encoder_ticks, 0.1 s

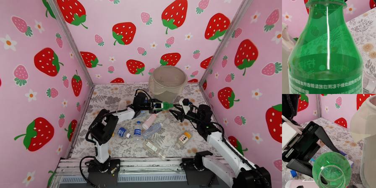R joints 10 54 30 8 -40 -8, 284 -149 245, 62 76 -20, 77 -64 -4, 52. L joints -37 108 65 23 43 47, 340 -86 188, 16 -96 -25, -85 0 -53, 57. Camera -118 62 883, 64 0 -77, -1 -100 -1
2160,2660,2389,2143,1589,1961,52,1631,3282,2789,2309,2532,2588,57

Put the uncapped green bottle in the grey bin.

2186,2677,2388,2225,1622,1986,52,1631,3282,2789,2309,2532,2588,51
